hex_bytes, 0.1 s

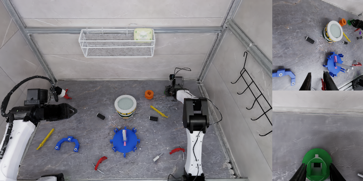R 246 850 728, -4 72 69, 100 0 5, 40. L -308 639 413, 42 74 53, 89 -45 -7, 20. Camera 885, 0 76 65, 100 0 0

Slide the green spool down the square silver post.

7FC8007FB8007F9801892800800800800800800C8A
